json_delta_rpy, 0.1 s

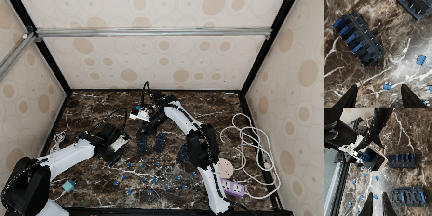R 353 30 154, -31 75 -58, 88 1 -47, 15. L 295 163 62, 25 -3 -97, -70 -70 -16, 64. Camera -100 -74 929, 62 -1 -79, -2 -100 -1

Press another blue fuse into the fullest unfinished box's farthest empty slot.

{"right": {"grip": 0.17}, "left": {"position": {"x": -0.7, "y": 0.2, "z": -4.9}, "rotation": {"roll": 0.0, "pitch": 1.4, "yaw": -0.7}, "grip": 0.69}}
